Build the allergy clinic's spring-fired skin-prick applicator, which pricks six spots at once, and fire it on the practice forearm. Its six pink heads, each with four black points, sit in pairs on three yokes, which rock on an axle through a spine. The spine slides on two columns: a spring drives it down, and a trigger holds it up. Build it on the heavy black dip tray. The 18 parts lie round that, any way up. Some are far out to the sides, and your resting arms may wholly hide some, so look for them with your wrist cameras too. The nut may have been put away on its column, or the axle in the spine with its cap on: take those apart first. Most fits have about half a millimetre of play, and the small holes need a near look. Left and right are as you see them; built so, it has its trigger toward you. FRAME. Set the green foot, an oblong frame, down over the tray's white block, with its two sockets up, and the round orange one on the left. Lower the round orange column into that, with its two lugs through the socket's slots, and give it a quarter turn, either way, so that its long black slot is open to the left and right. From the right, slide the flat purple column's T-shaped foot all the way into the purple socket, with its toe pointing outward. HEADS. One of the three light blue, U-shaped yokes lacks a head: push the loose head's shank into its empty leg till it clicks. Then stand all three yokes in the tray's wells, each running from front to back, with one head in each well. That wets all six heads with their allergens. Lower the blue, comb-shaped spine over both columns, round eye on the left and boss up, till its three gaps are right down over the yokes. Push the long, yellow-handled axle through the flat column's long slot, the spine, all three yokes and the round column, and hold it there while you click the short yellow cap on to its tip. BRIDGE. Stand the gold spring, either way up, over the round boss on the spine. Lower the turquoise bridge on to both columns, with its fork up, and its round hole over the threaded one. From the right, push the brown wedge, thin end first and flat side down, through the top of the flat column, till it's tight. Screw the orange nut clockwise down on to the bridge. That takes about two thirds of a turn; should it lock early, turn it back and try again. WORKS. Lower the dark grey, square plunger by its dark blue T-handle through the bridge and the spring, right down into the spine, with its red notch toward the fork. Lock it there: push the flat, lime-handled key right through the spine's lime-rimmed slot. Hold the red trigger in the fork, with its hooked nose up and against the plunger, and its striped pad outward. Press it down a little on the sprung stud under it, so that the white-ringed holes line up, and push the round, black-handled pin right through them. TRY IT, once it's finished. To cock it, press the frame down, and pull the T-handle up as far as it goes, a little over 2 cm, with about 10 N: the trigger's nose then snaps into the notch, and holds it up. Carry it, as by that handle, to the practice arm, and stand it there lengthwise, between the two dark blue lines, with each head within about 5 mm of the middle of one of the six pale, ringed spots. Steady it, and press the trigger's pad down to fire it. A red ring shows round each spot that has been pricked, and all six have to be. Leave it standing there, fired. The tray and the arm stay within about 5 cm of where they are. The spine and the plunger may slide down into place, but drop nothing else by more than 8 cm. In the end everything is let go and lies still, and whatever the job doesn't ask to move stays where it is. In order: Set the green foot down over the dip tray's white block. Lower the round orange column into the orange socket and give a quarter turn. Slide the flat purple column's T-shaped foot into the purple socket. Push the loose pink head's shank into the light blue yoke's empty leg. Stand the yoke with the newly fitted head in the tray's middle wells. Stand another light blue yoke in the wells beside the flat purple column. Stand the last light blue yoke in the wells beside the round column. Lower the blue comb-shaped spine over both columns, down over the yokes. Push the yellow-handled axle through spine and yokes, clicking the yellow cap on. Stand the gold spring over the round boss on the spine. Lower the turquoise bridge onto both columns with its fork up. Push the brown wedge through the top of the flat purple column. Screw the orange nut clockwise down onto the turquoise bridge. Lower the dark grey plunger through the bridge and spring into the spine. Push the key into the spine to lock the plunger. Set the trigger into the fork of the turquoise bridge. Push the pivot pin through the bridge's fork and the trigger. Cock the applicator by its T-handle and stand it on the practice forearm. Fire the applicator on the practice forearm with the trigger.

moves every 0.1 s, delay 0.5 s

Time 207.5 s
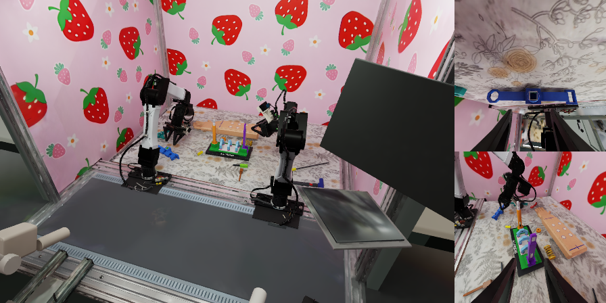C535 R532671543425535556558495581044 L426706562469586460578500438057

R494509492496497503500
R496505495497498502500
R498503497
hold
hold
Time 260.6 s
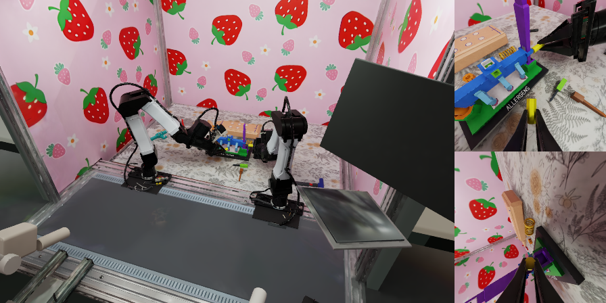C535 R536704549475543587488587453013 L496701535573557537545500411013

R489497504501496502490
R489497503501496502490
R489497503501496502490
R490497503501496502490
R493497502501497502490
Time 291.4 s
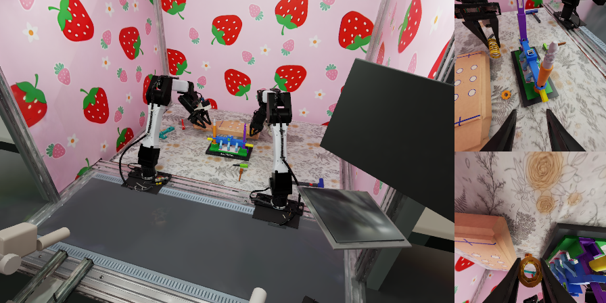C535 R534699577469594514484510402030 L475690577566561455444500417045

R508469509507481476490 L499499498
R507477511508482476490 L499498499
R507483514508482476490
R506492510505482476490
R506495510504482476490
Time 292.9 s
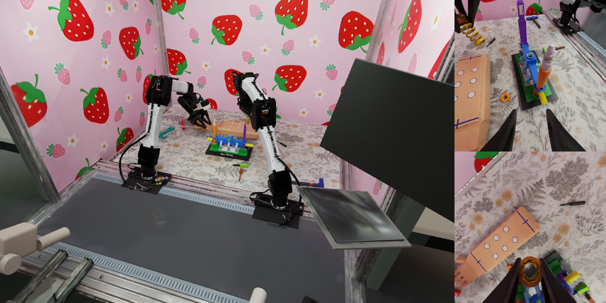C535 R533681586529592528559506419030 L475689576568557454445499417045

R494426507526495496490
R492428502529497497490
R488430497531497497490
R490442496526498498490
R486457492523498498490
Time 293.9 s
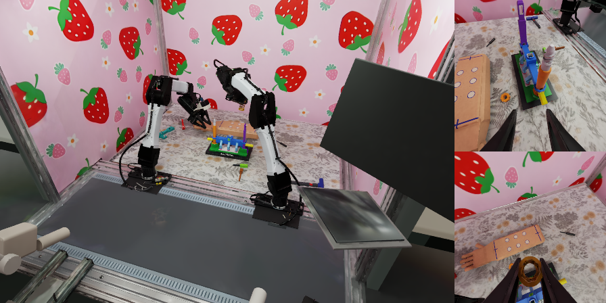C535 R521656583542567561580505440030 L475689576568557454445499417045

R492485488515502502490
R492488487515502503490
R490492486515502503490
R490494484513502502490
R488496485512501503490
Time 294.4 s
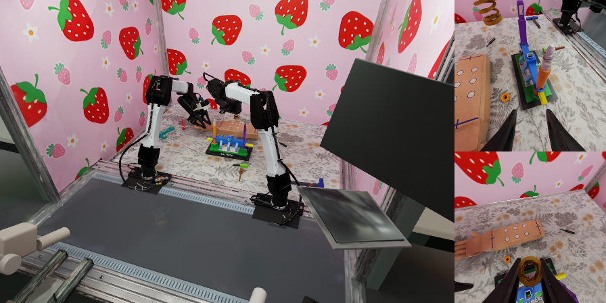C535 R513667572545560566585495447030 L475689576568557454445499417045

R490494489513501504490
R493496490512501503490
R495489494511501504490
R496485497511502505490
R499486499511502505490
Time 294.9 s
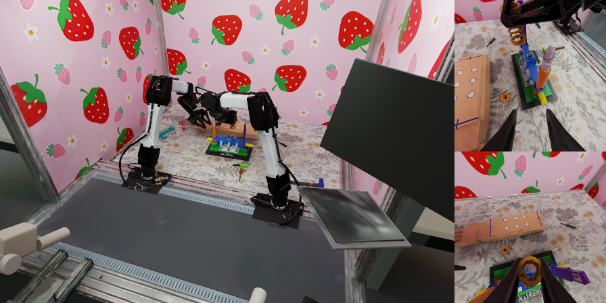C535 R508674566546557568586493449030 L475689576568557454445499417045

R500490499510502504490
R500491499509501504490
R499486500509501504490
R500485501509501504490
R501488500508501504490
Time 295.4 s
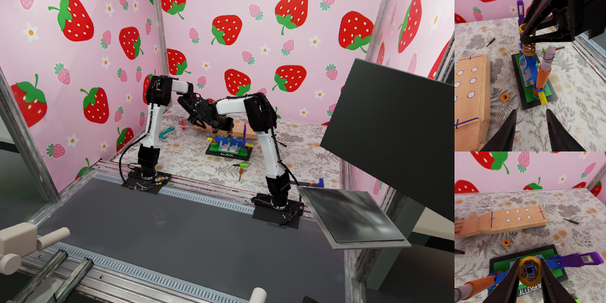C535 R505680562545555570586492450030 L475689576568557454445499417045

R502490500507501503490
R502490499506501503490
R502488499506501503490
R502488499505501503490
R502487499505501503490
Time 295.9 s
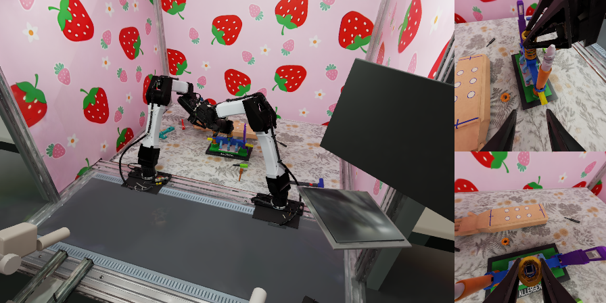C535 R505683561545554571586493450030 L475689576568557454445499417045

R502487499505501503490
R502488499505501503490
R501488499505501503490
R501488499504501503490
R501488500504501502490
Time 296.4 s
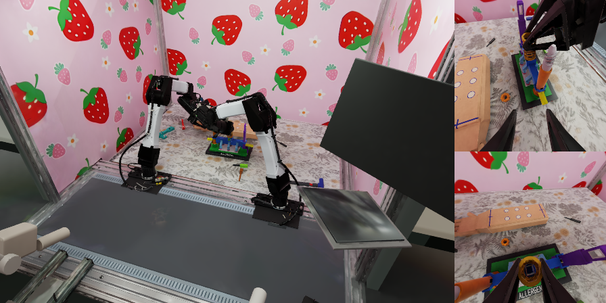C535 R505684561546553572586493450030 L475689576568557454445499417045

R501489500504501502490
R501492500
R500496501
hold
hold
hold
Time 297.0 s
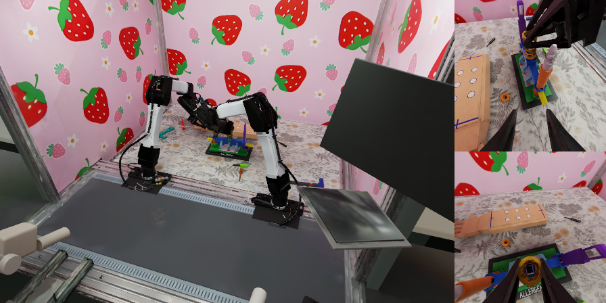C535 R505682560545552573586496449030 L475689576568557454445499417045

hold
hold
hold
R499502499
R499503499
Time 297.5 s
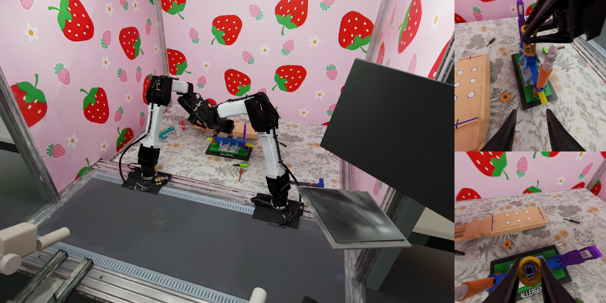C535 R505680560545551573586498449030 L475689576568557454445499417045

R499505499
R500507499
R501508499
R501507499
R500506500
R500505500
R500505500
R501506500
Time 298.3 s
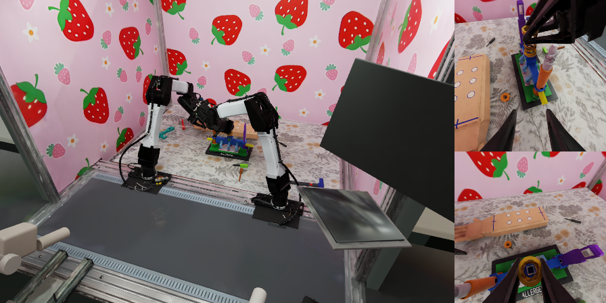C535 R505681560545551574586499449030 L475689576568557454445499417045

R501506499
R501506499
R500505500
R500504500
R500505500
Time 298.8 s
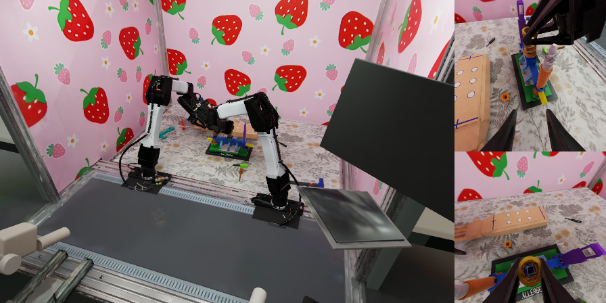C535 R505681560544551574586499449030 L475689576568557454445499417045

R500505500
R500505500
R500504501
R500506501
R501507501
R501505501
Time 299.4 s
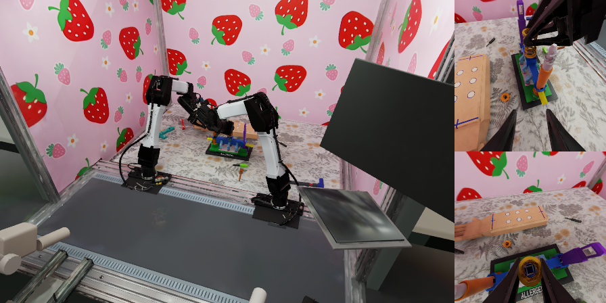C535 R505682560545551574586499449030 L475689576568557454445499417045

R501503501
hold
hold
hold
hold
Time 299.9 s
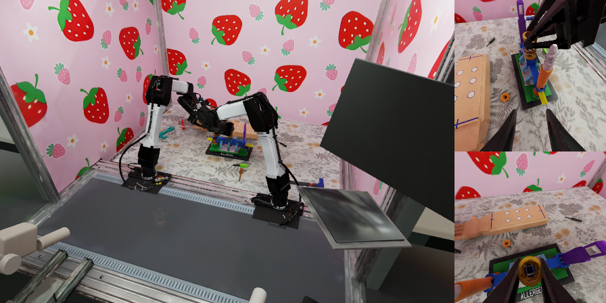C535 R505684560545551574586498449030 L475689576568557454445499417045

R501501501500500499516
R501501501500500499516
R500501501500500500515
hold
hold
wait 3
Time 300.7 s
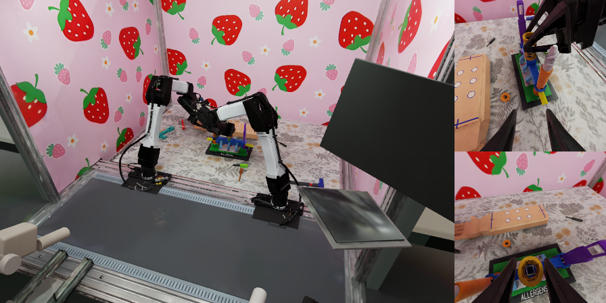C535 R505684560545551574586499449044 L475689576568557454445499417045

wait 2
R501499495499501499500 L497502500498498504509
R501498490498502498500 L495504500496497507509
R495492486499501499500 L490506501495494512505
R486485483502499501500 L487506502493491516500
R477479485506494504500 L483507503492488520500
R475476487509490506500 L482507503492487522500
R482476483511486505500 L481508504492485523500
R488475478513482505500 L480508504492484523500
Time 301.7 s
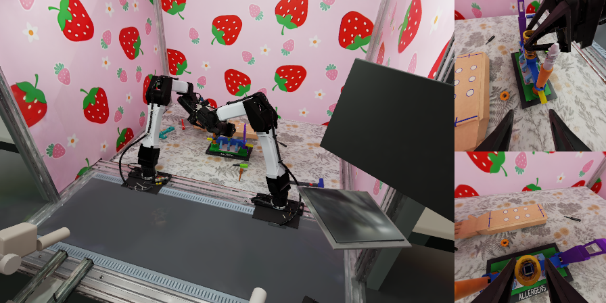C535 R506685558547551572585495448044 L474690576566560455446496416053

R489474474515480505500 L479509505493482523500
R487474474517478505500 L479509505494481523500
R485474473518478505500 L479510505495480522500
R485474471518478505500 L479511505495479522500
R485473470519480506500 L479513505495478521500
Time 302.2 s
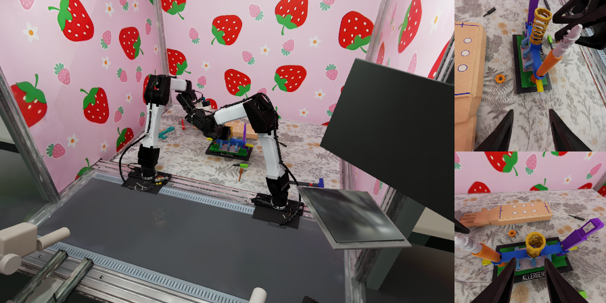C535 R499684551537548579591497459044 L469691578558570459461480410053

R486472469520480507500 L479514506496478521500
R487473468520482508500 L479514506498477521500
R489474468519483509500 L479513507499477520500
R489474468518485510500 L479512507500476519500
R491476469516487510500 L480512508501476518500
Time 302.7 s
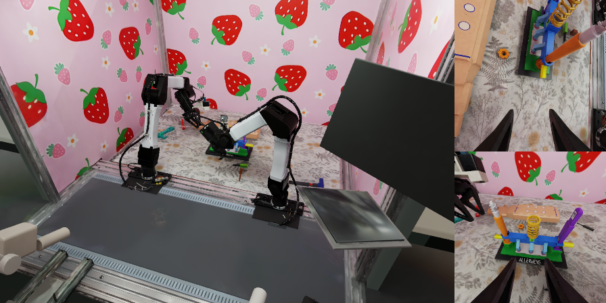C535 R498683537514536592599498486044 L462692579546582467488469406053

R492482473512489508500 L480512508501475518500
R493488477509490506500 L481512508502475517500
R494488486506493507500 L481512509503475517500
R495489493504496507500 L481512508504474516500
R495488498502498507500 L481511509506474515500
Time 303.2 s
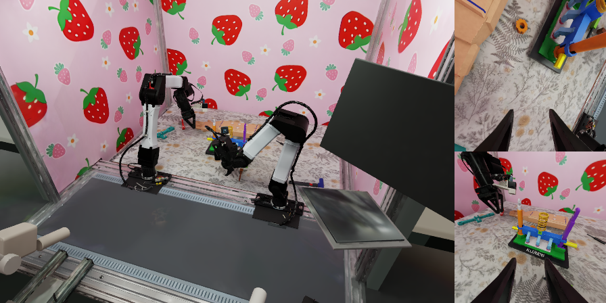C535 R496683522491519598599495511044 L455694581534591476520468407053

R494490498501498506500 L481511509506474515500
R494492498501497505500 L482510511508474514500
R494492498501497505500 L482510511508474514500
R495493498501497504500 L482511510509473513500
R495495499500497503500 L482510511510473512500
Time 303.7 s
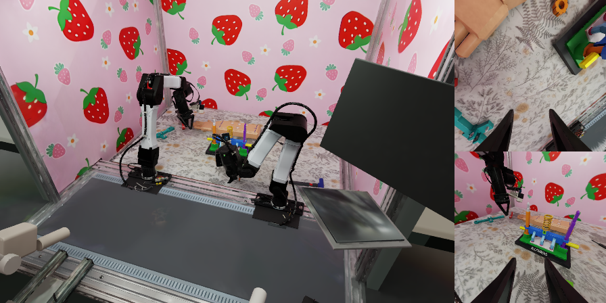C535 R496682515482511598598495519044 L448696582521597486552477418053

R496497499500498502500 L483509511511473511500
R497498499 L483508512511473511500
R498498499 L483508512512473510500
R499498500 L483509512513473510500
L482509511514473510500
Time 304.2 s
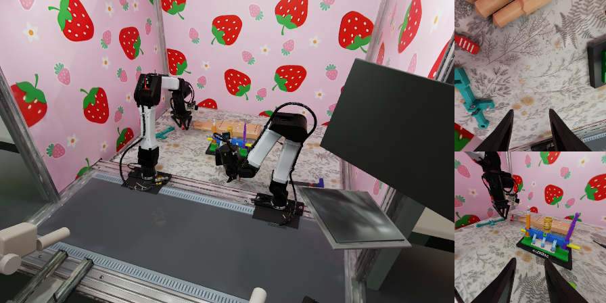C535 R495681515481509598598498519044 L441697584507600498577493437053

L482507512515474509500
L483506513516474508500
L482506513516473508500
L483506513517473507500
L482506512518474507500
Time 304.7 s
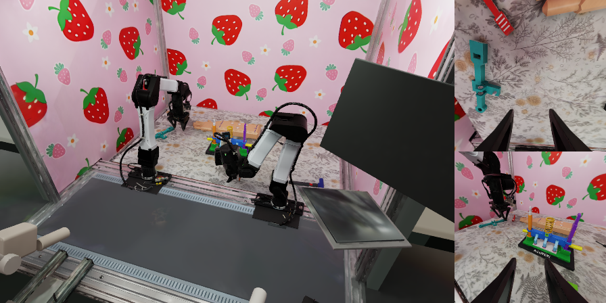C535 R495680514480509598598499521044 L435699585495600508593508464053

L482505512519474507500
L482504513519474506500
L483503514520474506500
L482504512520475505500
L482503512521475505500
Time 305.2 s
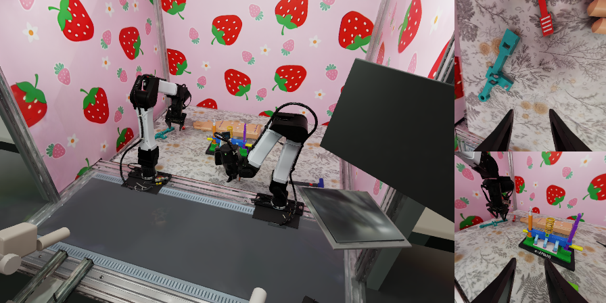C535 R495680514479508597598499521044 L428701587481596520598519499053

L482502511522475505500
L482502512523476504500
L482502512523476504500
L482501511522477504500
L481500512522477503500
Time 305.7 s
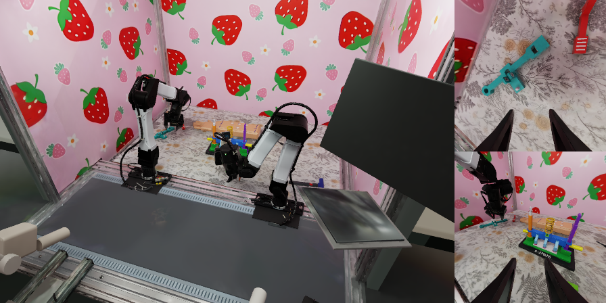C535 R495680514479508597598499521044 L422703589470591529593521530053

L482501510521479503500
L483502508520481503500
L486501507516486504500
L487501506515487504500
L486501506514487504500
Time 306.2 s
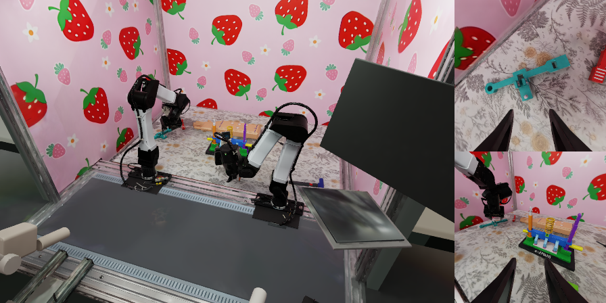C535 R495680514479509597598499521044 L417704591459583538581514558053

L488502504512489504500
L488503502509491504500
L488505500507492504500
L490505499505494504500
L491504500504495505500
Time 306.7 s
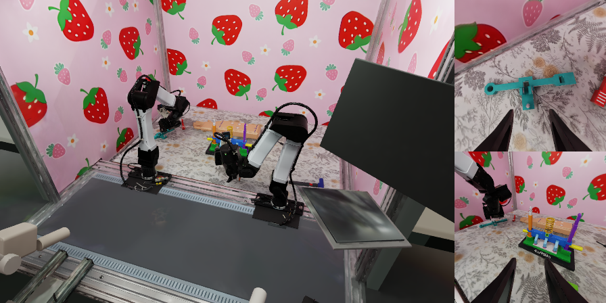C535 R495680514479509597598499521044 L414705592453577543571504570053

L492503501504497505500
L493503501503497505500
L493504500502498504500
L493504500502498504500
L494504500502498504500
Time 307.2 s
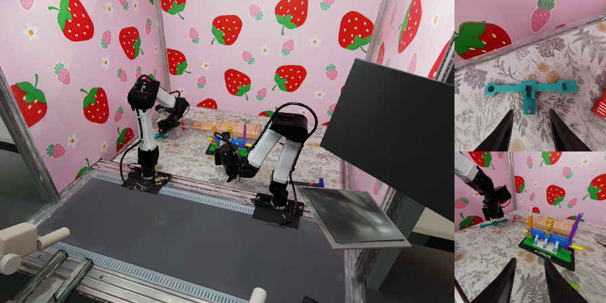C535 R495680514479509597598499521044 L412705592450574544565499576053

L496503500501498503500
L498502501
L500502500
hold
hold
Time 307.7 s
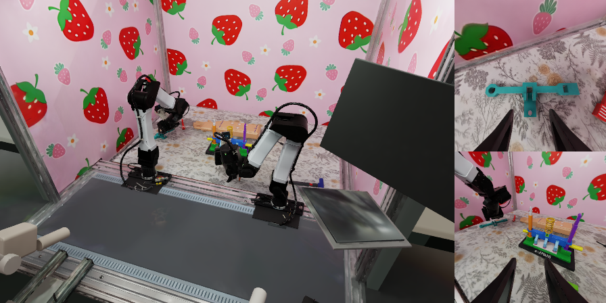C535 R494680514479509597598499521044 L411705592447572546564499577053

hold
L502501504501501499500
L502502507502502499500
L499506510502502499500
L496511511501502499500
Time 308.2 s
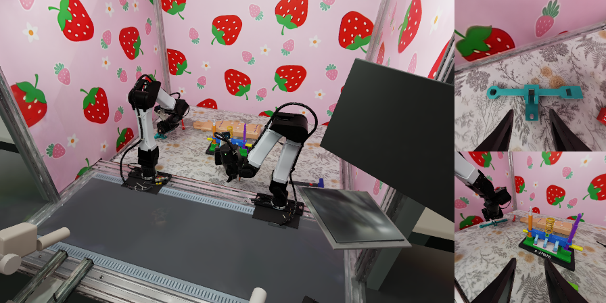C535 R494680514479509597598499521044 L410706592445570545563499578053

L495511507
L495511505
L497510504
L496511504
L497511502498502499500
L498510501497502499500
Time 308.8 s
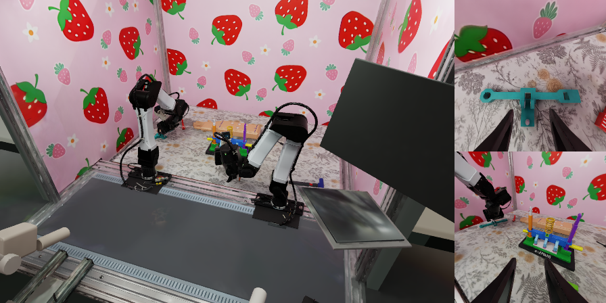C535 R494680514479509597598499521044 L409708595445569547562497578053

L499510500497502498500
L498511499497502498500
L498510499497502498500
L500508499497502498500
L502506500498502498500
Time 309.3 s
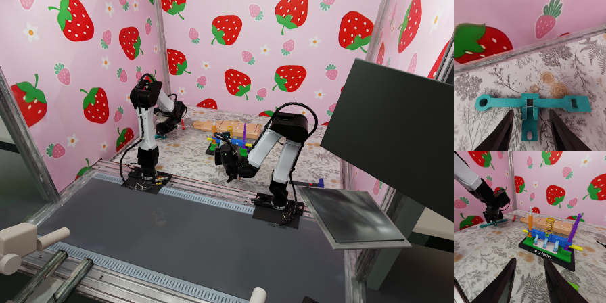C535 R494680514479509597598499521044 L407711596444568547562498578053

L503504500498502498500
L503504500498502498500
L503504500498502498500
L502503500
L501502500
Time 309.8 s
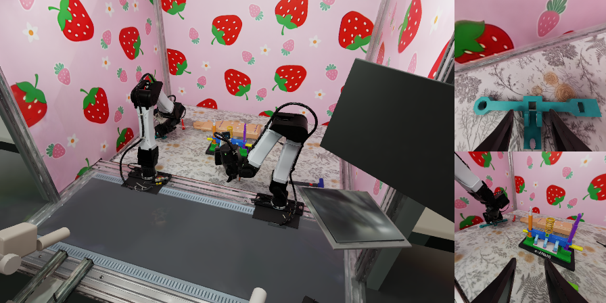C535 R494680514479509597598499521044 L405713596443569545562499579053

L501501500
hold
L500500500500500500460
L500500500500500500460
L500500500500500500466
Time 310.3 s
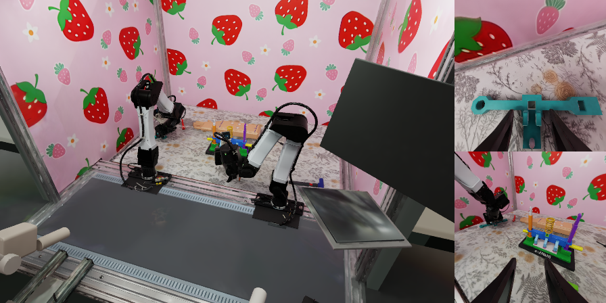C535 R494680514479509597598499521044 L406713596445570545563499578053

L500500500500500500477
L500500500500500500477
L500500500500500500477
hold
hold
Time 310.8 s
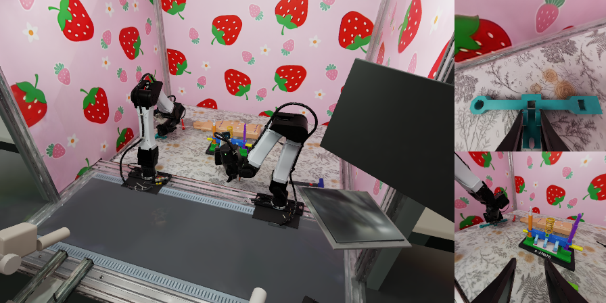C535 R494680514479509597598499521044 L406714596446571545563499577024

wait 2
L499498497498500501490
L498495494496500501490
L499486493496501501490
L500476494496501501490
L505466492497504501490
L511458494499506501490
L522452493500510501490
L532450491501514501490
L541450488501516502490
L544450486501517502490
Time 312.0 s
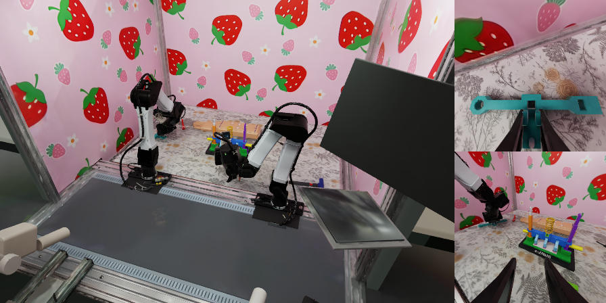C535 R494680514479509597598499521044 L406711594445573542564504577024

L547451485501518502490
L547451483502517502490
L542456482502515502490
L536461483502513502490
L530464484503511502490
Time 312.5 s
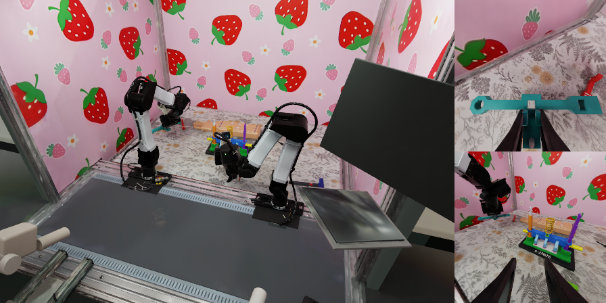C535 R494680514479509597598499521044 L419695591454572552577503564024

L517472489503506501490
L519471489504506500490
L524469489505507500490
L531466487506509499490
L523471491506506499490
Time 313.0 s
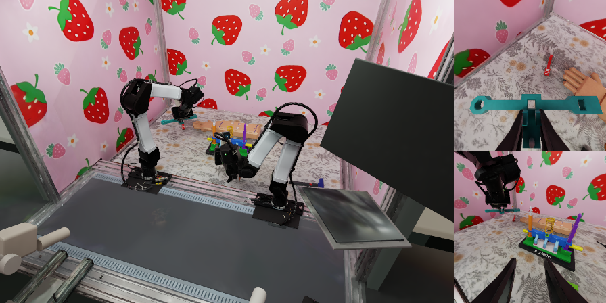C535 R494680514479509597598499521044 L438683586467572561590503544024

L521474490505505500490
L523475489504506501490
L531473487505509500490
L524479490504507500490
L522481490504506501490
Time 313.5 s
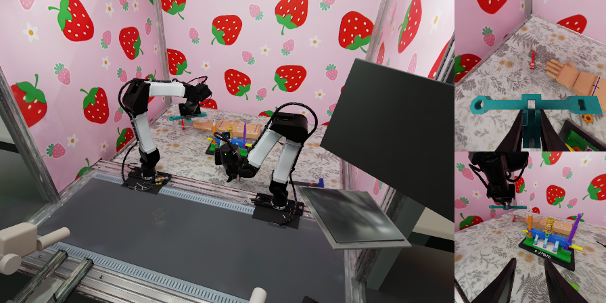C535 R495680514479509597598499521044 L452675581479572566596502529024

L525480489504507501490
L533478486505509500490
L525480489505507499490
L524481489505507500490
L526482488505508500490
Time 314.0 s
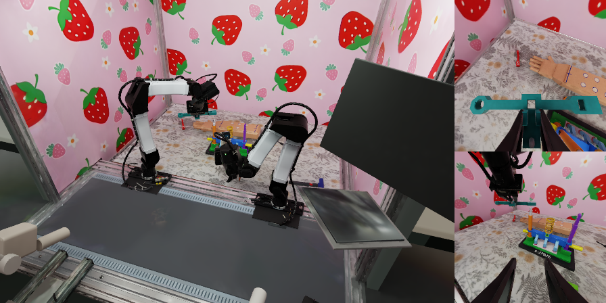C535 R495680514479509597598499521044 L462670576487571569599501517024

L533480485505510500490
L537480481505512499490
L536480482505512500490
L532482484504511500490
L533483484504511499490
